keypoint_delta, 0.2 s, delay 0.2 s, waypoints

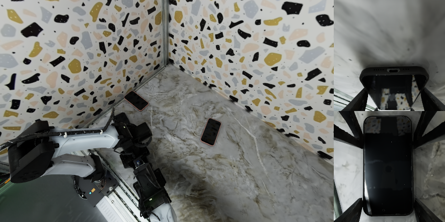R -83 743 95, -24 89 39, 85 0 53, 73. L -133 748 173, 14 97 -22, 85 -1 52, 74. Camera 769, 0 86 51, 100 0 0

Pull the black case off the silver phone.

R504526495512508489504508483 L500532494490499491510501509
